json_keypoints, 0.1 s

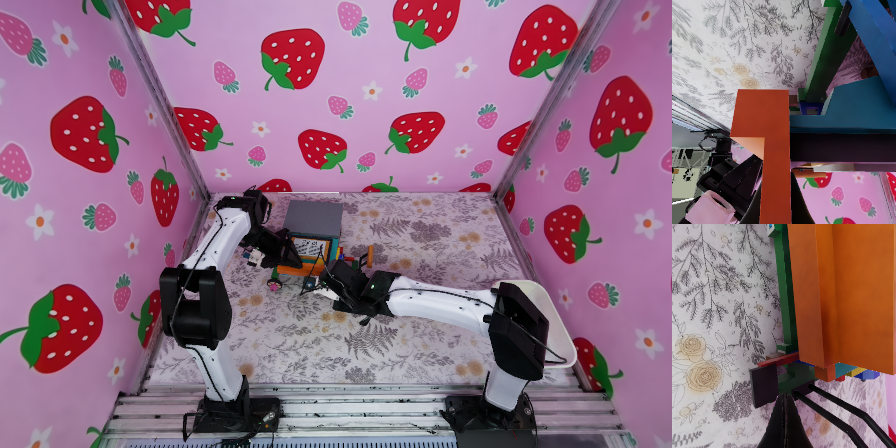R 285 50 126, 60 23 -77, 80 -22 56, 0. L 328 165 176, -8 -64 -77, 99 -15 1, 8. Camera -122 61 885, 64 0 -77, -1 -100 -1
{"right": {"points": [213.5, 22.7, 218.3, 277.5, 52.3, 120.8, 293.5, 47.9, 132.0]}, "left": {"points": [337.9, 242.1, 267.7, 341.6, 163.4, 176.1, 314.0, 167.5, 175.7]}}

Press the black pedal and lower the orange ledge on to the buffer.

{"right": {"points": [212.4, 21.0, 194.2, 276.4, 50.3, 96.5, 292.4, 45.9, 107.7]}, "left": {"points": [337.9, 242.1, 267.8, 338.0, 164.0, 176.1, 317.6, 167.0, 175.9]}}
